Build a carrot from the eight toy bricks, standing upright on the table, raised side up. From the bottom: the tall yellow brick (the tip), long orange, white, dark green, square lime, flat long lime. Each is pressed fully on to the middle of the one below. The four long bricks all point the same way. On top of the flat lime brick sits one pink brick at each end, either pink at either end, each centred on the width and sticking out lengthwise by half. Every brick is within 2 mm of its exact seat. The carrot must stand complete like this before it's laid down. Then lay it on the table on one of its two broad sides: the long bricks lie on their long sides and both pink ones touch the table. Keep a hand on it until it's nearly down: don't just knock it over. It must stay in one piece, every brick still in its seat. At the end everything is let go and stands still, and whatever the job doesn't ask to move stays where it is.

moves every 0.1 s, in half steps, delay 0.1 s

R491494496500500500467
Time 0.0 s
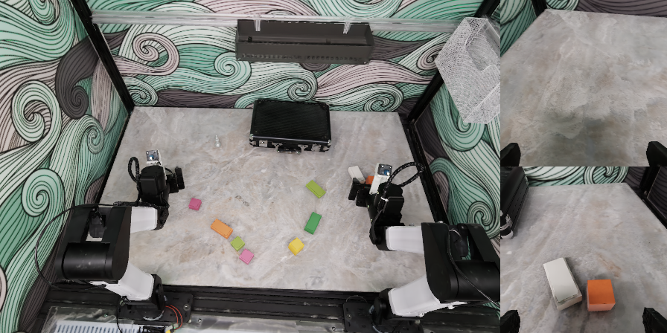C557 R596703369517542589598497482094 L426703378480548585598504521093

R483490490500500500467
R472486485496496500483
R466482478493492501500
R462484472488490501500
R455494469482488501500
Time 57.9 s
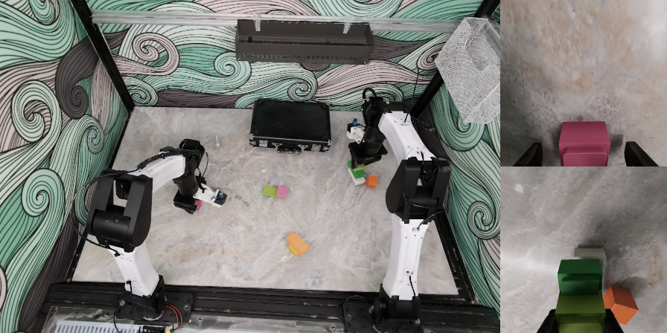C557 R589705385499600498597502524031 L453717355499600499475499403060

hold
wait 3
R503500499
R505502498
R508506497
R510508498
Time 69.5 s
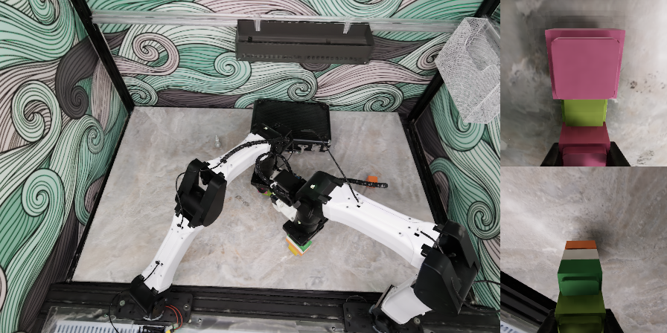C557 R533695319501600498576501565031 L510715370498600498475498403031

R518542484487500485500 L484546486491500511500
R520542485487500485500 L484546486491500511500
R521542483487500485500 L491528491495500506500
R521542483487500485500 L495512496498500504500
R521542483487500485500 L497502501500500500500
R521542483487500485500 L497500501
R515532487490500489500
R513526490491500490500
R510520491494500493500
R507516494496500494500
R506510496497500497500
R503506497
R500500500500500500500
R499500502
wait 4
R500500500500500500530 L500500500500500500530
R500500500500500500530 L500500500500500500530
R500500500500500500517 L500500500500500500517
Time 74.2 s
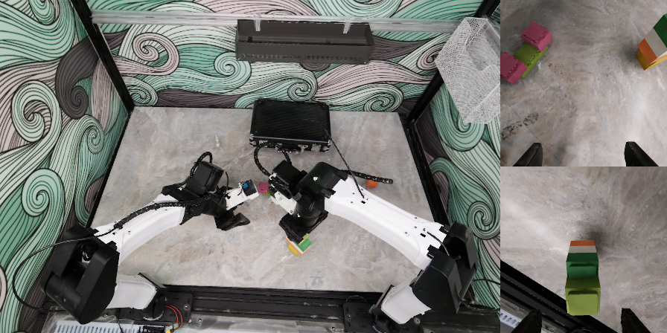C557 R530684322498600501575501566060 L494697337567572519532494406060

R480512605496458494500 L500444504528472458500
R473546630498448495500 L498442504528472458500
R467560634499440497500 L497442501530472457500
R463564632502438501500 L496444505530470461500
R461564636505438504500 L496444505531472464500
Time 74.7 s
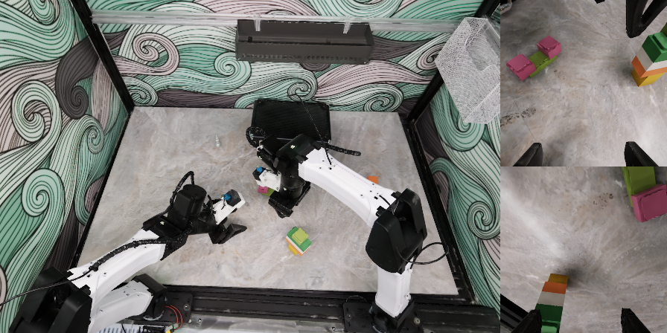C557 R524694345503600496556502583060 L491695331576555535546494411060

R469560620505444504500 L496444509530474467500
R474556602505450504500 L494444513528476471500
R483544578504460502500 L496448518525480478500
R488534562504468502500 L498452519520486485500
R496522540502480501500 L499456522516488488500
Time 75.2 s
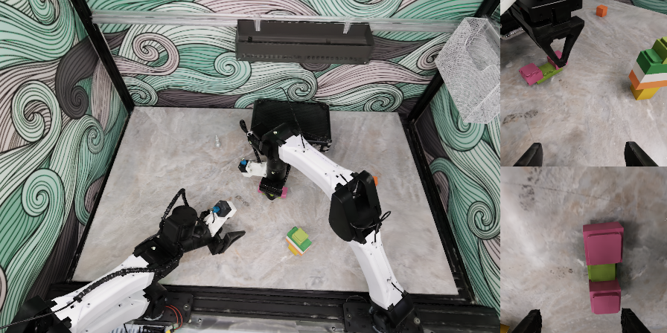C557 R517708364501600498531502595060 L490693329577543547553495416060

R504514526502488501500 L498462519515492491500
R509506515501494498500 L499464517515494491500
R508500512 L502466516515494491500
R508500512 L502468516514494493500
R508500512 L502468516514494493500
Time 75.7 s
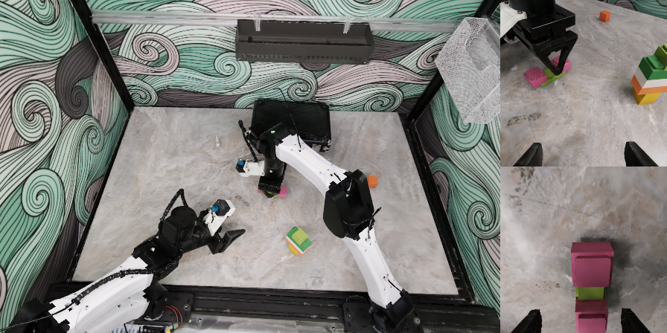C557 R516710366501600498527502596060 L490692329577542549555496417060

R508500512 L501470513512496492500
R508500512 L500476509509498495500
R509500509 L502486505505498498500
R509498504 L501494503
R506498501 L501496503
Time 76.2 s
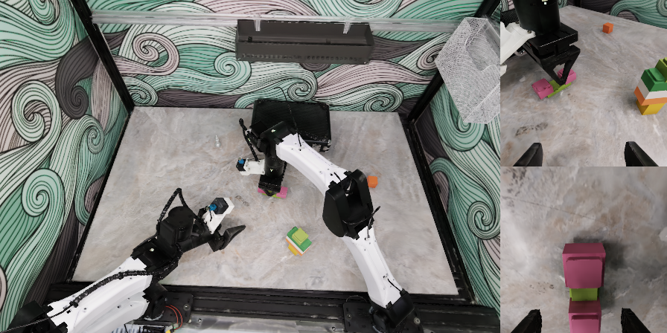C557 R517710367501600499527501596060 L490689331577537552556498417060

hold
hold
hold
hold
hold
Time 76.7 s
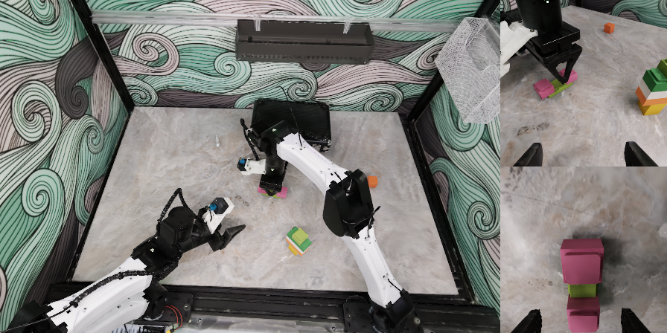C557 R517709367501600498526501596060 L490688331577537552557499418060

hold
hold
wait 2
L498504499
L498504499
R500516500 L498504499
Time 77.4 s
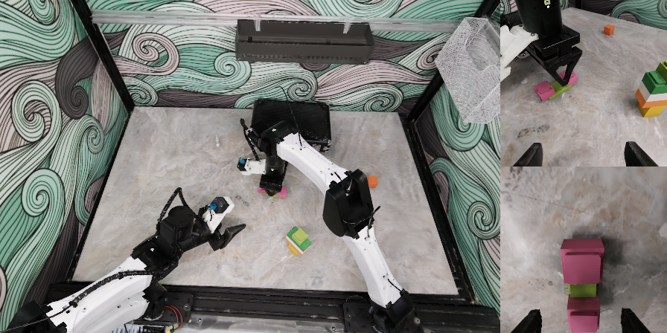C557 R517709367501600498526501596060 L490688331577537552556499417060

R502530501
R502530501
R502532501
R499530506
R500532504
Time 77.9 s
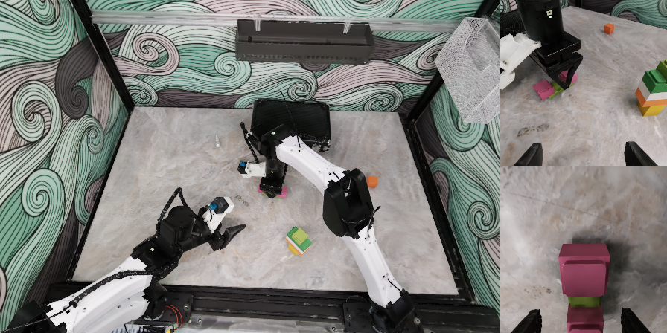C557 R518714367502600497526502596060 L490688331577537552556499417060

R500522504
R499520506
R500520504
R501522503
R504526502
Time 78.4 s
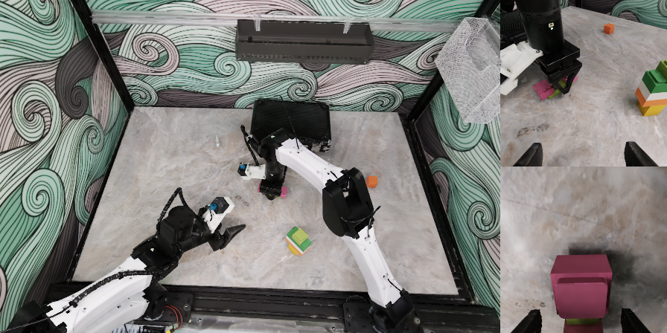C557 R518717367502600498526502596060 L490688331577537552556499417060

R503526503
R503520503
R502516501
R502512501
R503512499
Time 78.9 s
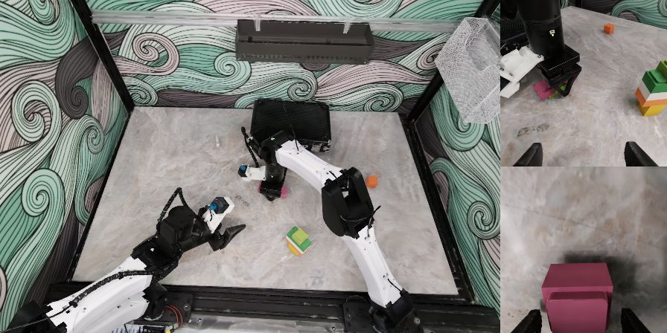C557 R518719368501600498527501596060 L490688331577537552556499417060

R503510499
R503510499
R503508499
R503506499
hold
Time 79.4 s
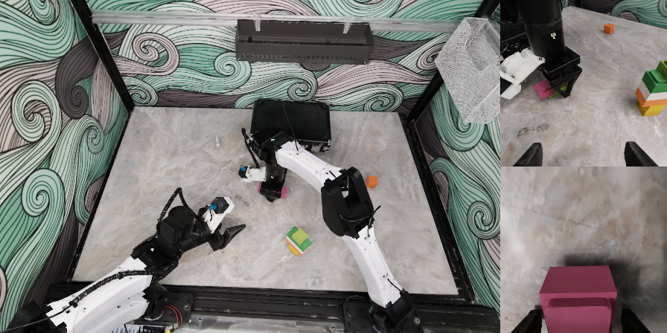C557 R518720368501600498526501596060 L490688331577537552556499417060

hold
hold
hold
R501500498500502500466
R501500498500502500466
R502500496498500499482
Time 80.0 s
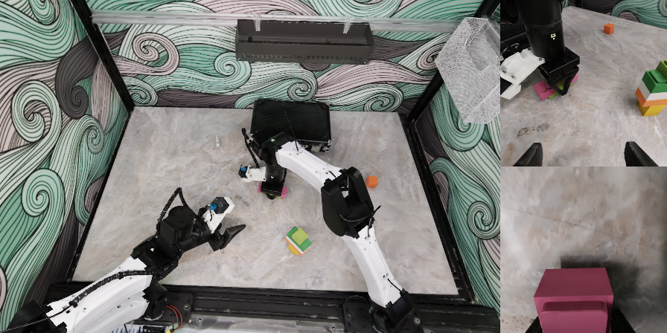C557 R518721368501600499526501596031 L490688331577537552556499417060

R502500496498500499495
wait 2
R502476496498502499506
R502452496
R503426488
R504408486501504503500
R515388452501516503500
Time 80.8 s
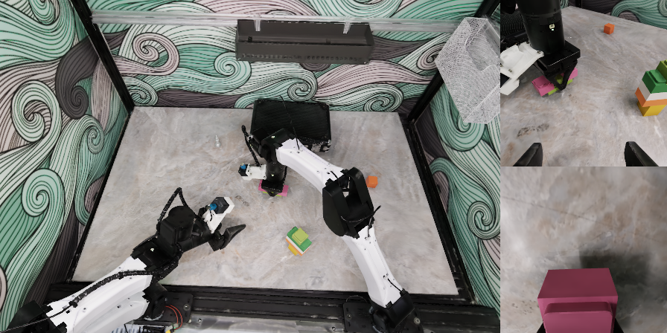C557 R519716367502600497527502596031 L490688331577537552556499417060

R522360426503526503500
R526336402506536505500
R526336391508542506500
R529360375506548505500
R532386368503552503500
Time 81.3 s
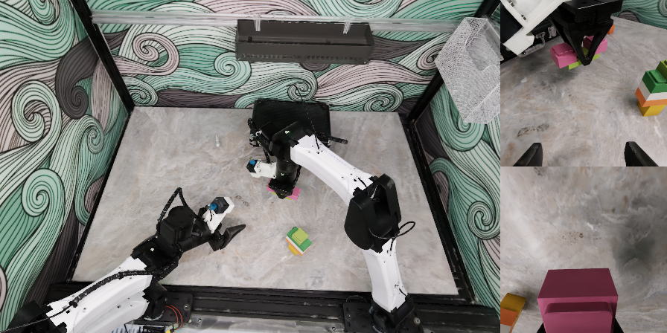C557 R525693350502600498545501589031 L490688331577537552556499417060

R539410362501556503500
R540422360503560503500
R535456378503554503500
R525486399505548504500
R512512439504534506500
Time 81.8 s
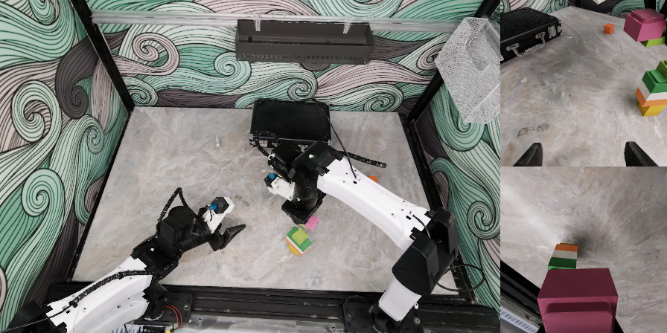C557 R534683324504600496569500572031 L490688331577537552556498417060

R499522473506522507500
R486512498509512510500
R482500505512506512500
R482488505510502511500
R484482502510502511500
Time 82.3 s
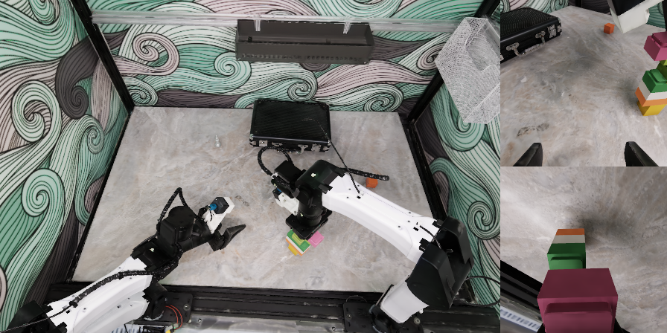C557 R536690320505600495576500565031 L490688331577537552556498417060

R486478502509500510500
R487478501509500510500
R489478500509500510500
R489478500507500510500
R492480499506500507500
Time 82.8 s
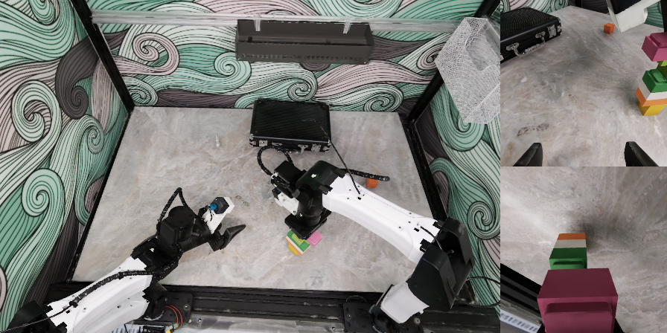C557 R535689321502600497576500565031 L490688331577537552556498417060

R494488499
R496494500
R497496503
R497496503
R497496503
R497496503
R499496502
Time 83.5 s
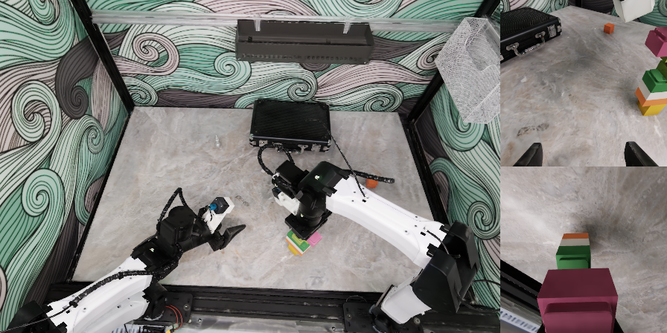C557 R534688321501600498576501565031 L490688331577537552556498418060

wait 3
R499502497
R496506494
R494510493
R497514492
R501516494500502500500
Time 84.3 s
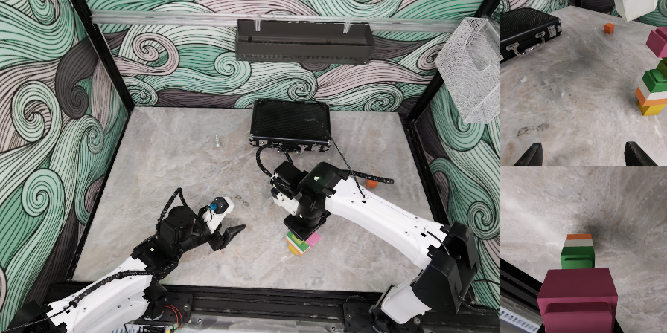C557 R533687320500600499576501566031 L490688331577537552556498418060

R503518493
R505516494
R504516495
R504514495
R505514494
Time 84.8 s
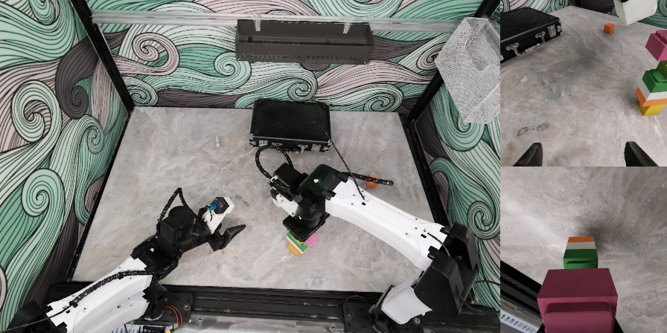C557 R533688320500600499576501565031 L490688331577537552556498418060

R505514494
R507514494
R506512496
R503508499
R500504500
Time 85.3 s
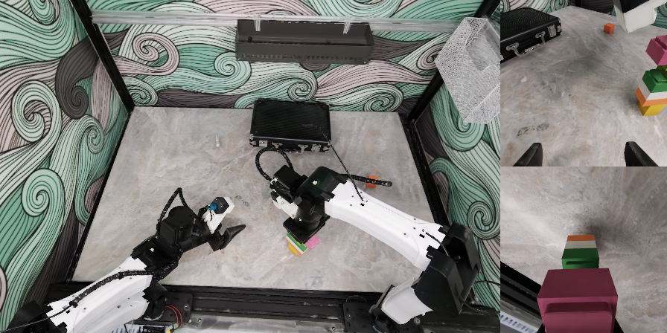C557 R533690319501600498576501565031 L490688331577537552556498418060

R500502500
hold
R501502498
R503504499
hold
R500502500
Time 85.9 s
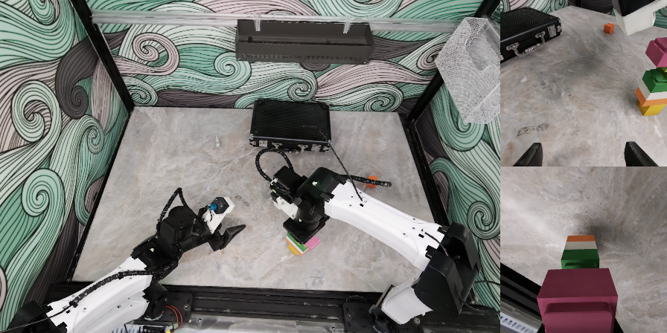C557 R534691319501600498576501565031 L490688331577537552556498418060

R500502500
R503508499499500497500
R503514497497502497500
R508526492492500492500
R511534490490500489500
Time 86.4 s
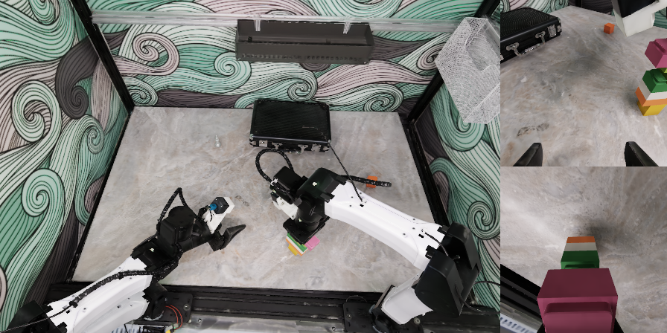C557 R533691319500600499576501565031 L490688331577537552556498418060

R515540487488500488500
R512536488490500489500
R511532490490500489500
R512532488490500489500
R512532488490500489500
R507516494494500493500
R500498500500500500500
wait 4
R500498500498500499530
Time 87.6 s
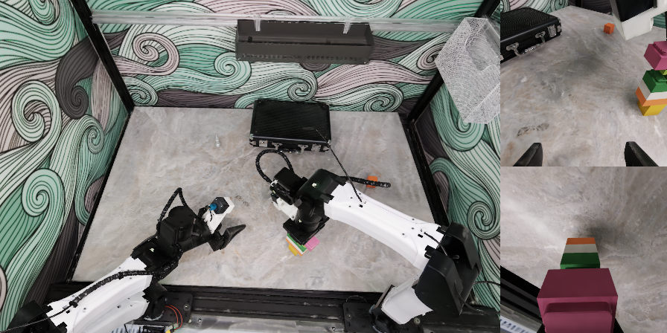C557 R533692319500600499576501565031 L490688331577537552556498418060

R500498500500500500530
R499498502500500500517
hold
hold
hold
R499484502 L506500496501500498533
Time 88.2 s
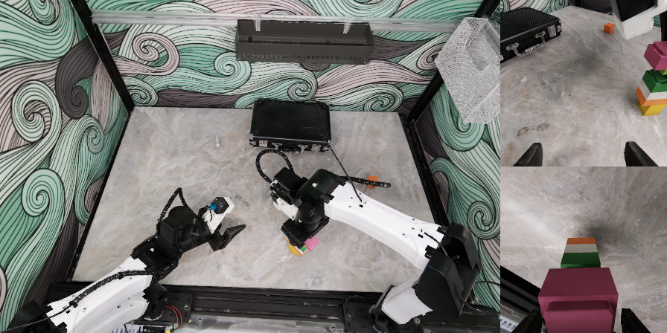C557 R533692319500600499576501565060 L490688331577537552556498418060

R499470502 L513502490501500498533
R500452500 L525504483501498498516
R503442499 L533506480
R512440497 L541504477501490498500
R521442496495500496500 L542508479501486498500
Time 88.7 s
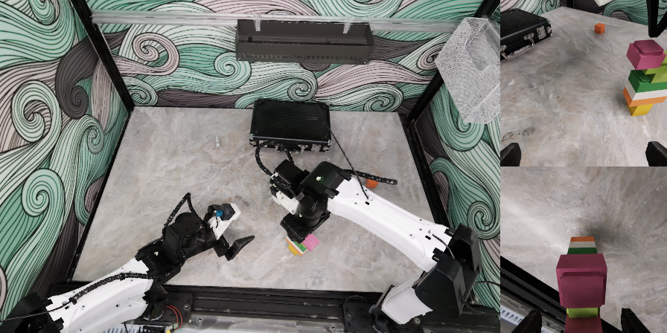C557 R532682320497600501576501565060 L496690325579537549553499415092

R566456503494500493500 L545506478502482496500
R607466515494500493500 L545504483502478495500
R639488522494498493500 L553504484503476493500
R649506520496494494500 L559502485504476491500
R643532518496488494500 L569492487506474487500
